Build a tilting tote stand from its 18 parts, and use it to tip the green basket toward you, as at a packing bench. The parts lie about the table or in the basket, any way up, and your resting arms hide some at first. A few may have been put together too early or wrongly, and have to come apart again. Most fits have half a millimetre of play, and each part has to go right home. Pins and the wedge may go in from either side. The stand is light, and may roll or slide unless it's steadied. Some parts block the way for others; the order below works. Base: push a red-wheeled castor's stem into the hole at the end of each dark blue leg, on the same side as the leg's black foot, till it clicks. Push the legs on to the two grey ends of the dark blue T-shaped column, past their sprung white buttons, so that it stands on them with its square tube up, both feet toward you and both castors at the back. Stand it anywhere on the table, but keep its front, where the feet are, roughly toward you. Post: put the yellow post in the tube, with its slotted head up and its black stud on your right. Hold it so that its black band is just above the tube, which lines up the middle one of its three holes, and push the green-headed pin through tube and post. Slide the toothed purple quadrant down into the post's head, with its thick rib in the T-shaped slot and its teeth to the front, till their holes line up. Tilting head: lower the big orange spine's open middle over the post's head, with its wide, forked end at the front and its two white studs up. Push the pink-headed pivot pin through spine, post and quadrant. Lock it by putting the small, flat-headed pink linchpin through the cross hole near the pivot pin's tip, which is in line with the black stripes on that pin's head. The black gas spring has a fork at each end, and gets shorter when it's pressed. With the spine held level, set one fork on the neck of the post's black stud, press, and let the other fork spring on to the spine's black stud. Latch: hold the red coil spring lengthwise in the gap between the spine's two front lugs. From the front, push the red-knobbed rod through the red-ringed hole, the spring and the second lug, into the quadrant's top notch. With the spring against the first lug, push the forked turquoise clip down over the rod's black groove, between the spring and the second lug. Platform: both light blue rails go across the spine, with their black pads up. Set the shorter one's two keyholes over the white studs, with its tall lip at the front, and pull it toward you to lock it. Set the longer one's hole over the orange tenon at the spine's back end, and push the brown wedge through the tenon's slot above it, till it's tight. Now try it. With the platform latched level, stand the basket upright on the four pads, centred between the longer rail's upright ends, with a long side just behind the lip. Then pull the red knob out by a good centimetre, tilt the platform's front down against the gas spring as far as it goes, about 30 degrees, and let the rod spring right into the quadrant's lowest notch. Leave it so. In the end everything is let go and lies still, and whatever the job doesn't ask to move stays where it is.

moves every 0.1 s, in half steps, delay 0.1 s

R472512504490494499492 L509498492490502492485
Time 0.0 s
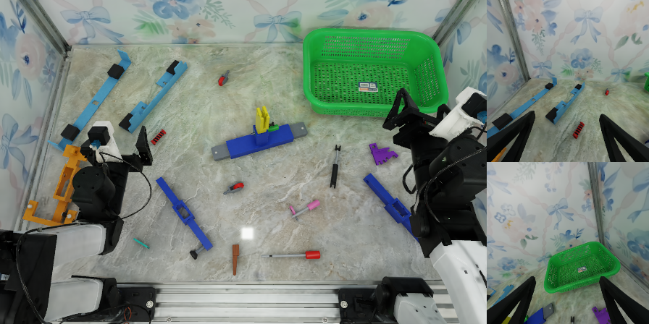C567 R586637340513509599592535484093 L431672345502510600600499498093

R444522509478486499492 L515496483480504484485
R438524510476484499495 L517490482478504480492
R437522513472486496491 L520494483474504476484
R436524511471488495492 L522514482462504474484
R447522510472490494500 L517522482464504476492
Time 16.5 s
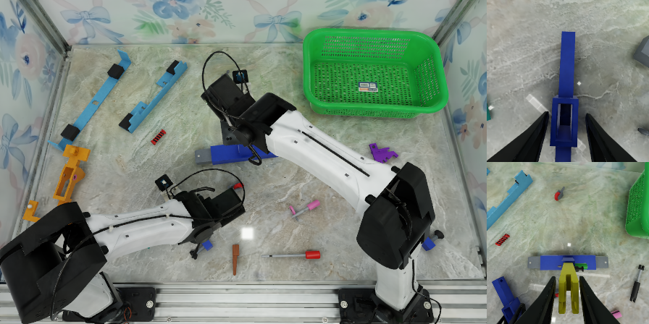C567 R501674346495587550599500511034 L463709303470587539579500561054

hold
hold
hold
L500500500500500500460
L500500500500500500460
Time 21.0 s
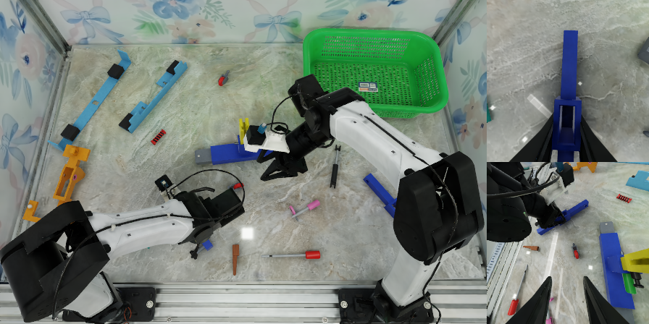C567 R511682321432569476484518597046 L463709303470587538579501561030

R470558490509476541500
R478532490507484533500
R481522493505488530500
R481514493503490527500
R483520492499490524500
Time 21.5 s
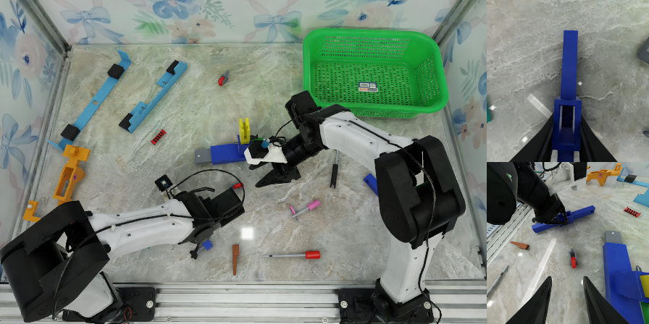C567 R506692321424559472471507595046 L463709303470587538579501561030

R487524487496492519500
R490518485494492518500
R492512484493494516500
R492510484493494516500
R493510481492494514500
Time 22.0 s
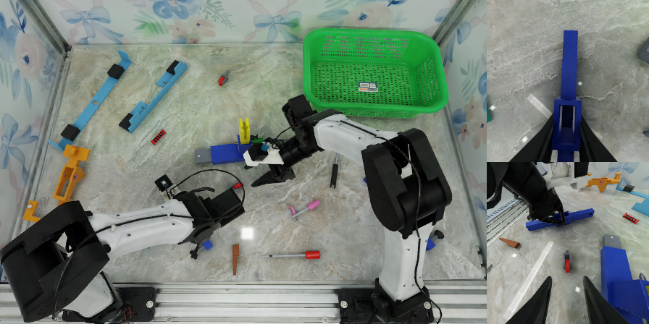C567 R504698323420553472466500594046 L463709303470587538579501561030

R493510481492494514500
R494508480491494513500
R496504479490496511500
R499498479491496508500
R501494478490498506500
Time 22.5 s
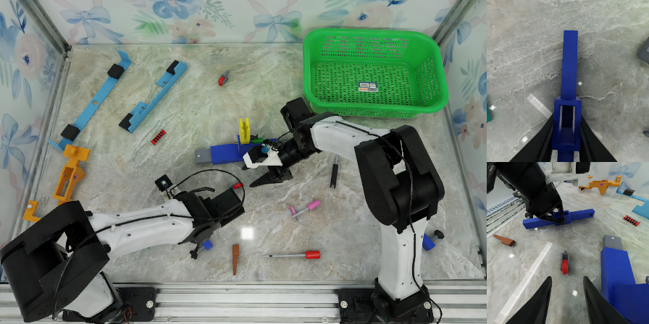C567 R503700324419551471465497594046 L463709303470587538579501561030

R501494478488498507500
R501494478487498506500
R501494476487498506500
R502498477488498503500
R503500482489498502500
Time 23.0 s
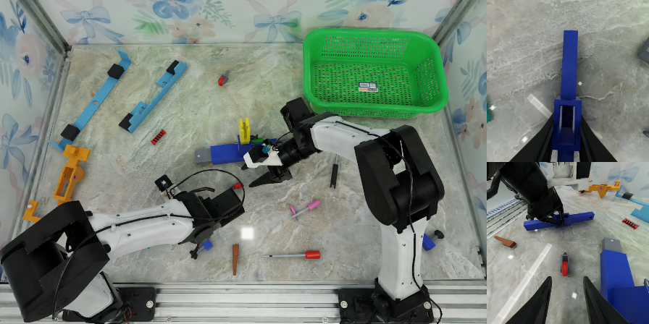C567 R502699323418549470464497593046 L463709303470587538579501561030

R501500487493500500500
R502500492
R502502496
hold
hold
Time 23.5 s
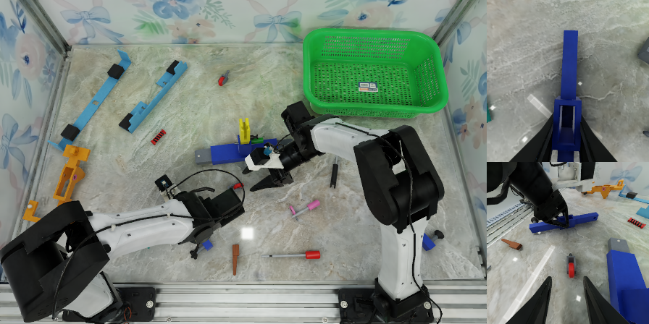C567 R503700321418547468464501593046 L463709303470587538579501561030

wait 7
R505482492502498485500 L497470499
R511468484505496471500 L497442499
R514456482510496459500 L484416501
R513448483512494455500 L476396503
R512462485511496460500 L469412500
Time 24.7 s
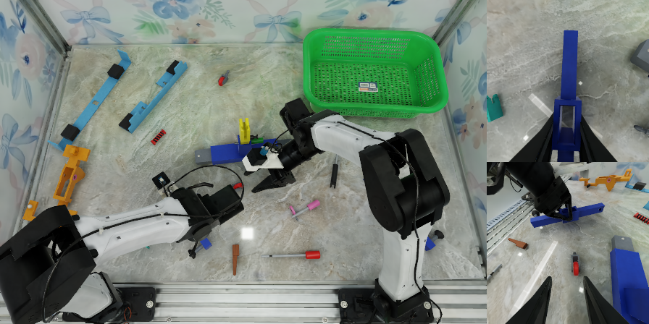C567 R504696319424556467463504593046 L462703304470588538579500562030

R515478486508498460500 L454422494
R519488486507498458500 L441428492
R516486488510498459500 L437426494497502502490
R510480494512496459500 L436422495
R510478496515498460500 L437422494499506503490
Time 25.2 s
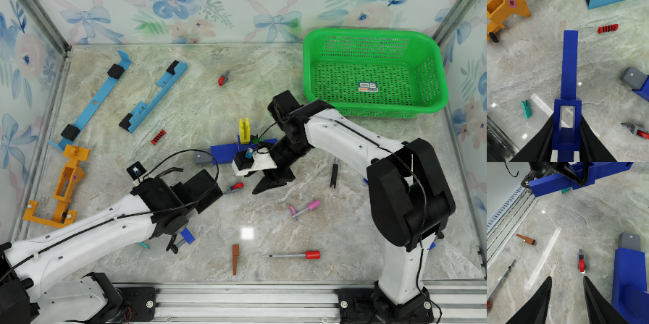C567 R505692316439573467461510592046 L453689304470588537577500563030

R509482499516498462500 L440424495499508503490
R509488499515498460500 L440422495499508503490
R508490502518498461500 L439422496502508503490
R506492506517500463500 L443426496502508503490
R509500506513500471500 L461444494502508503490
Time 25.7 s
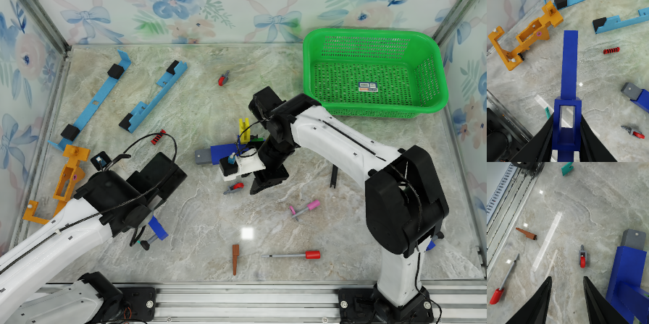C567 R503689315457586472461510591046 L440677304470588537577500564030

R506508510515502464500 L481464496501508502490
R500516514521500458500 L496478498501508502490
R488528519525500454500 L501482502
R487534520526500455500 L502482503
R498532523523502462500 L503482505505502497490
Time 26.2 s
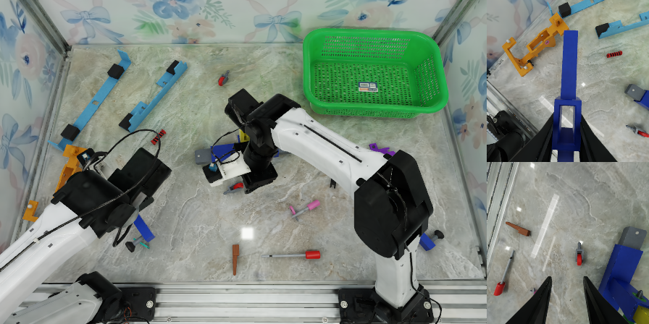C567 R500690316474595481461508592046 L436673303468588536579503562030

R504528526522504467500 L503482505505502497490
R504520526519504474500 L503482505505500497490
R501518525518502477500 L502488503
R497518521518500479500 L501494502
R496518519516500480500
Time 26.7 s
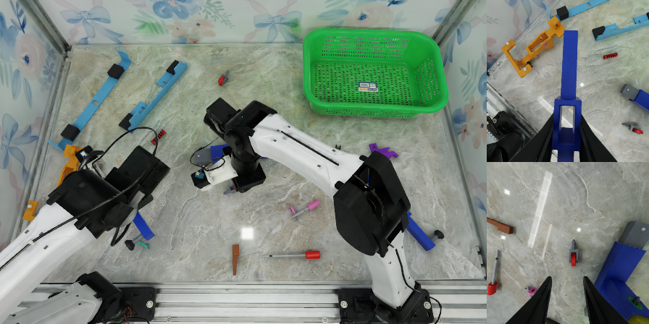C567 R498694319489599492463504593046 L437671303470588538579501561030

R496518519517500482500
R497514518514500484500
R502510515511500488500
R501506513509500492500
R503506512507500493500
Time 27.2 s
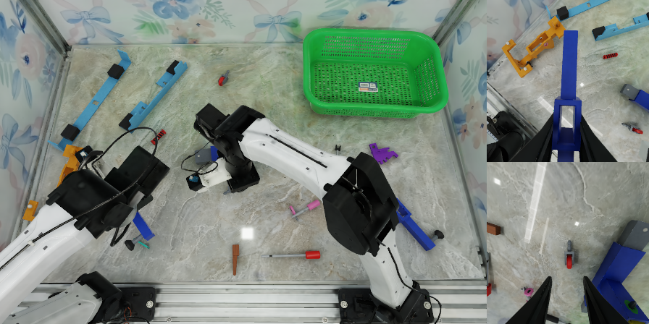C567 R497696320495600496463502593046 L437671303470588538579501561030

R502504511506498494500
R501504509506498494500
R501504506504498495500
R502504503
hold
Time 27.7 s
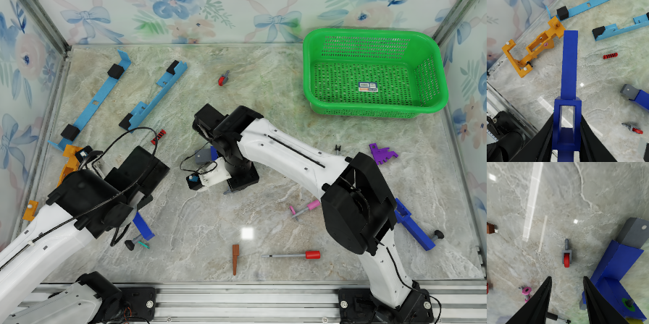C567 R497696321497600499463500593046 L437671303470588538579501561030

hold
hold
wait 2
R499522498500500500495
R499540498501500502495
R501548497
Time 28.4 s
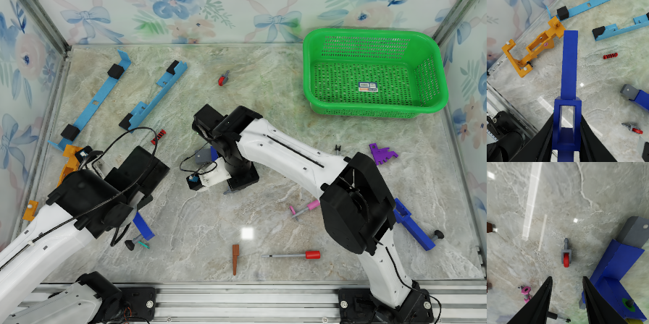C567 R498698321498600500463500593041 L437671303470588538579501561030

R501552497
R496544500
R494538501
R496534500
R496526500
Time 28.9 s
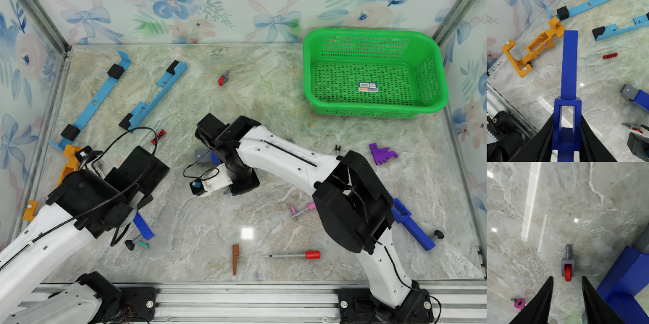C567 R498705321498600499463500593041 L437671303470588538579501561030

R497524499
R499526498
R500528496
R500532496
R501526497
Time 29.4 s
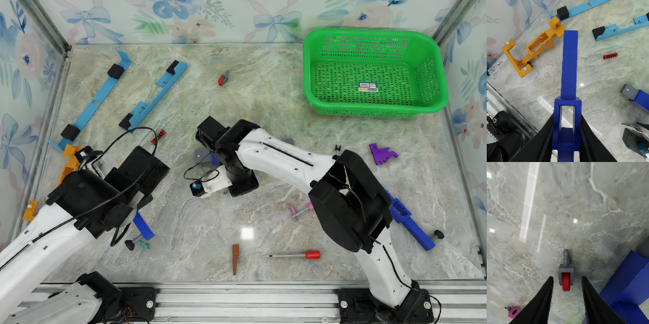C567 R498708321497600500463499593041 L437671303470588538579501561030

R501518497
R501512497
R502510496
R502510496
R502510496
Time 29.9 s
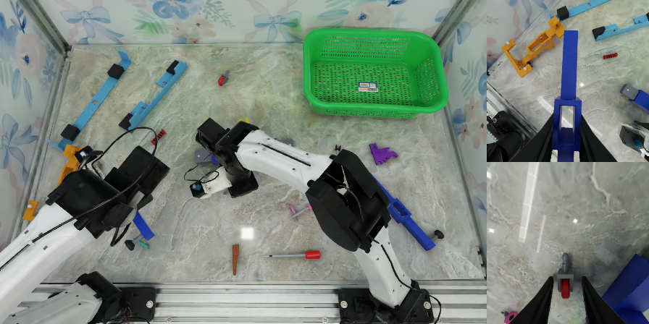C567 R497710321497600500463499593041 L437671303470588538579501561030

R502508496
R501504497
hold
hold
hold
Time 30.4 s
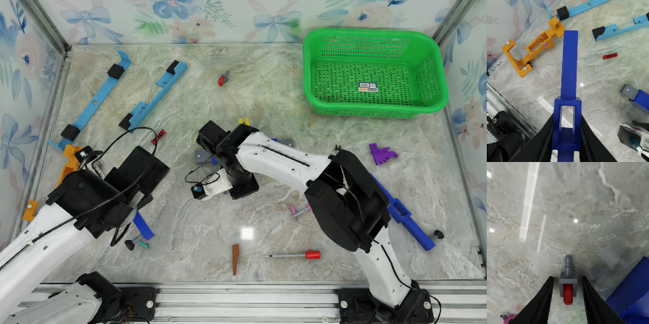C567 R498711320498600500463499593041 L437671303470588538579501561030

hold
hold
R500498500500500500460
R500498500500500500460
R500498500500500500481
R500498500500500500483
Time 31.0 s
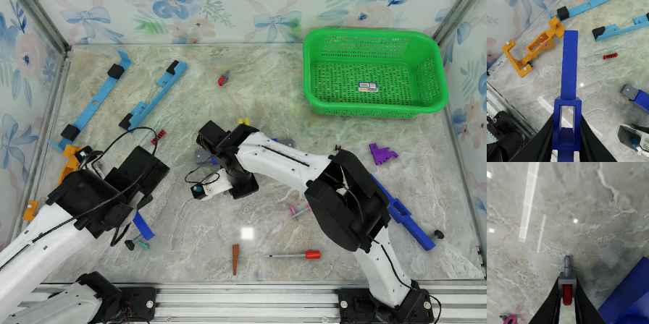C567 R498711321497600500463499593017 L437671303470588538579501561030

R500498500500500500483
R500498500500500500483
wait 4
R501468502 L515482502508500486490
R505438504 L530464507515498472490
R500418507503506508490 L543448508521496458490
R497406511505510516490 L551442506523496450490
R497410511507520526490 L557444504521498447490
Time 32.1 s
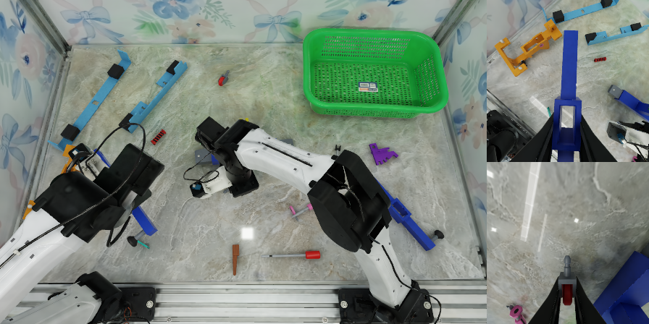C567 R498706320498600499463500593017 L440665305478587544577488563030

R493416511508526535490 L560446505518500446490
R492430514508532542490 L564446507517502444490
R488438519508534547490 L566442508519504443490
R479440523507534550490 L567438510520506441490
R472434527510534553490 L567434510521506440490
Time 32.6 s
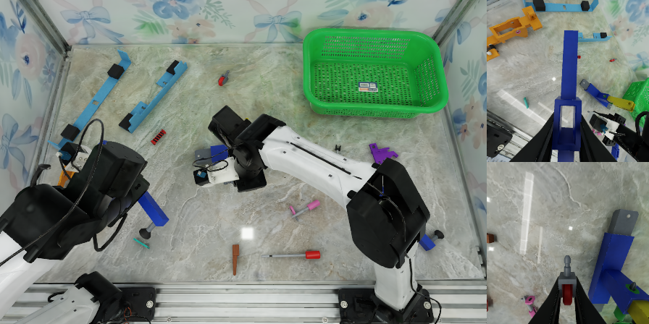C567 R500694320480598505480491598017 L449654306504582557567456560030

R469428529509532556490 L570430513523508439490
R469426529508530559490 L572426514526510439490
R470422531509528560490 L573420515526514439490
R468420532509528560490 L573418515526514439490
R466416533509526563490 L575416514526518439490
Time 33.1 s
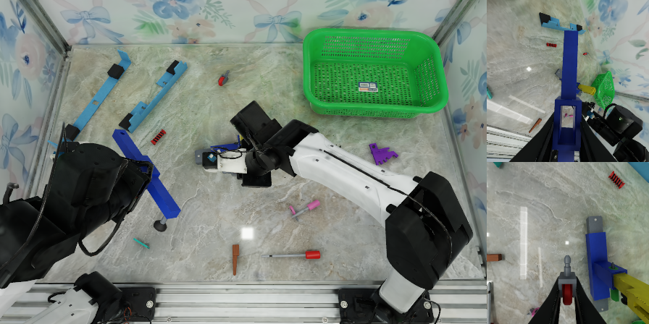C567 R498686322457589514503486599017 L458643308529569566550430551030

R466412533509524563490 L575416514528518440490
R469408533508522566490 L574416513528522440490
R469404533508520566490 L573416511529524441490
R469398533509516567490 L573410511529526441490
R469394533509514567490 L575404510532528442490
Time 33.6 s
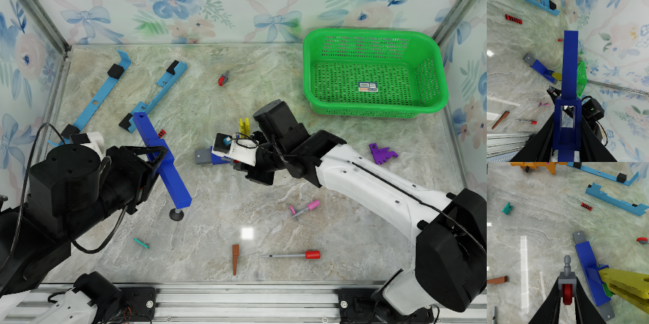C567 R496678325437575521520489597017 L467633311549550571532414540030

R471390532510510569490 L574400508535530443490
R472386531510508569490 L573396504538530443490
R474380530510506569490 L570390503538532443490
R476376529513504570490 L570386499540534444490
R479370527514500571490 L570384499542538446490
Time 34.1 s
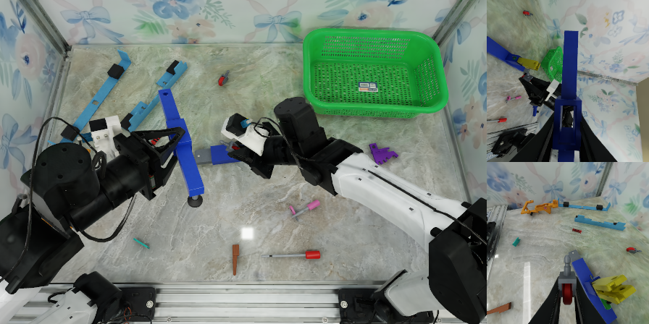C567 R494668329419552527531499595017 L477622314567524570509404525030

R483366525516496570490 L570386494544538449490
R484360524517492569490 L569384490545540451490
R487358520517488569490 L565380483547542451490
R487364517518482567490 L545402477540534463490
R491374515518480562490 L526424470532526473490
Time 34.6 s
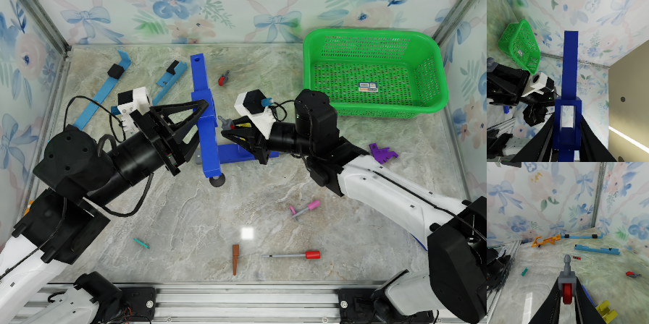C567 R491651333406519528530508595017 L489609319579496561487401510030

R492374514517474558490 L511444465526520481490
R494360513522472557490 L507458470520516487490
R497352511527470551490 L506472472518514491490
R501360506529472543490 L506478475515512493490
R506382499527476532490 L505480478513510494490
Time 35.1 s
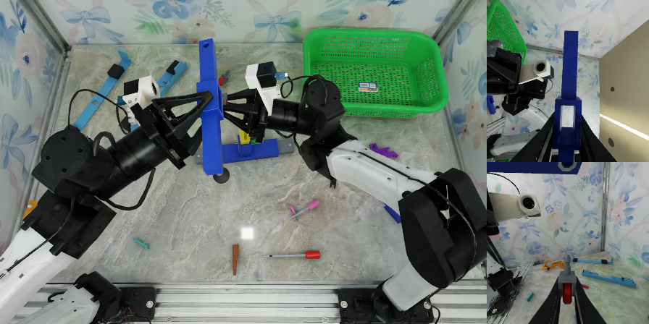C567 R487633338402488513511512599017 L491603317582485555480402503030

R507404496523480526490 L503478482511508495490
R508430495518486517490 L499480487508504495490
R508444497513490513490 L499488491505502497490
R506452499512494511490 L498494497
R506456501511496510490
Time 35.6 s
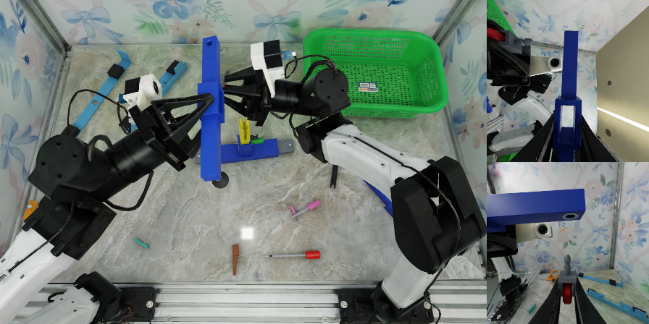C567 R487623338402479502501507600017 L492600315583480551477403499030

R504458502513498509490 L499504503
R504460502511498507490 L499504503
R504460502510498508490 L499504503
R502466503509498506490 L499504503
R503474505507500507490 L499504503
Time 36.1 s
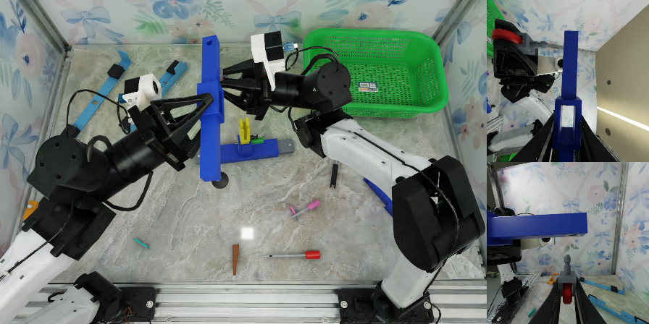C567 R486618337403477499498504600017 L491600314584480551477403498030

R505480504506500506490 L499504503
R506484506506502506490 L501504502
R505482504508502505490 L501504502
R505482504509502506490
R506482506509502506490
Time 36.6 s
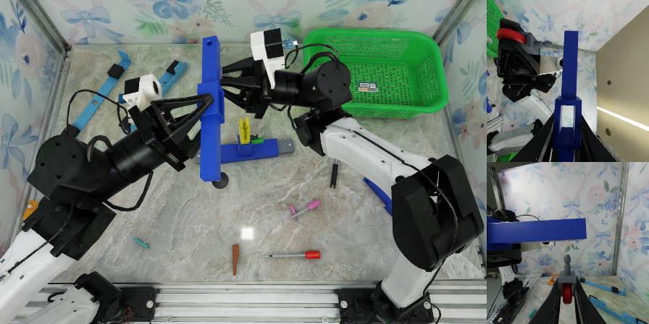C567 R486617338403476499498504600017 L492600315584480551478403499030

R505484504508502505490
R506488501505502504490
R506492501
R504494502
R502496503
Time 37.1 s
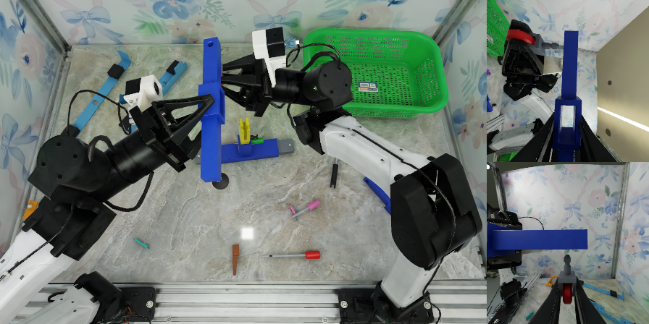C567 R487615338403474498498501600017 L492601314584481551478402499030

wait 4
R503498505
R504496510499502503490
R505496511
R503496512500502504490
R501502509
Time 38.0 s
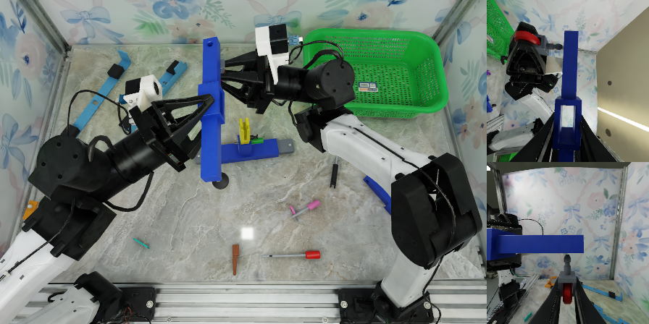C567 R487614339404473498498500600017 L492601315584481551478402499030

R500502504
hold
hold
hold
R499504503
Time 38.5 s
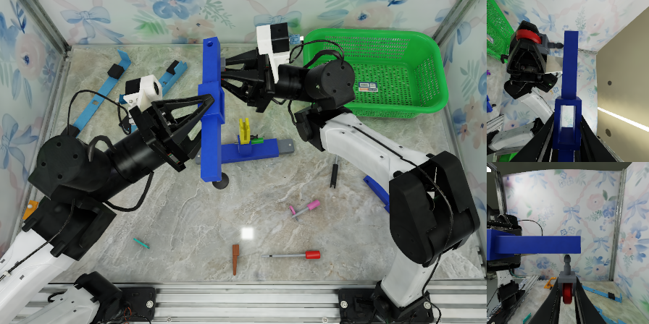C567 R488613339404472499499500600017 L492601315584481551478402499030

R499504503
R498506501
R498504501
R498504501
R498504501
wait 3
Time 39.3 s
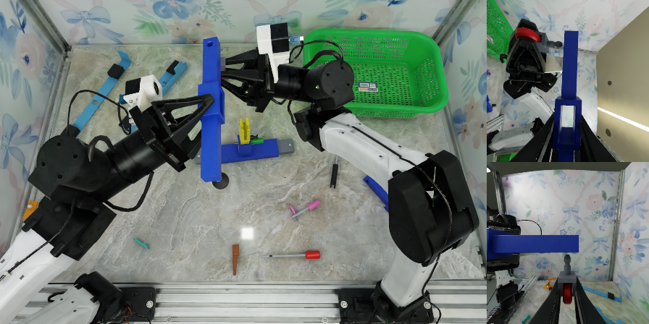C567 R487614340404472499499501600017 L492601315584481551478402499030

hold
R496500498
R495496496
R496494498
R497494499
R497490499
R497486499
R496486498
R498484497
R498486497
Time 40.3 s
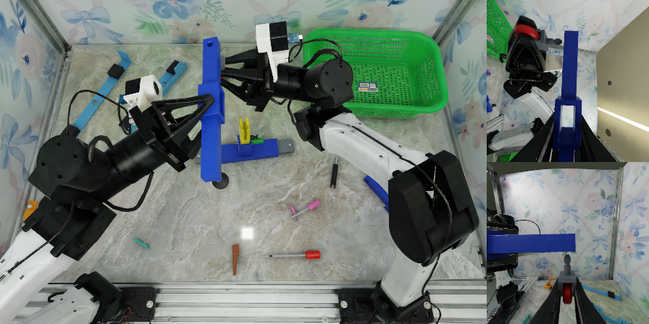C567 R487614340404472500500502600017 L492601315584481551478402499030

R500486496
R499484494
R499484494
R500486496
R499488494
R499490494
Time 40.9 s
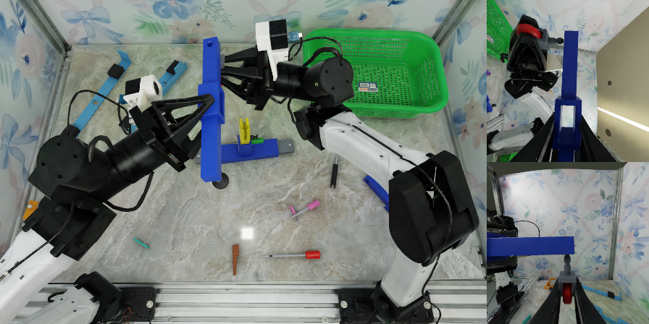C567 R487613341404472500500502600017 L492601315584481551478402499030

R499494494
R501492494
R502492496
R503494498
R503494498
R503492498
R503494498
R503494498
R503496498
R502496499
hold
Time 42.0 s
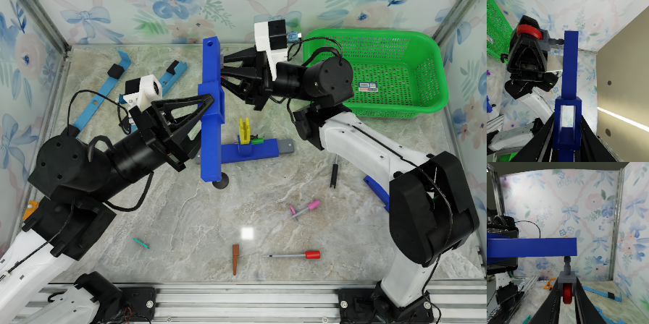C567 R487613340404472500499501600017 L492601315584480551478403499030

hold
hold
hold
R499490498501498502490 L501510502497500502490
R498478497502496503490 L503518505493500504490
R497472495502496503490 L505522504493502504490
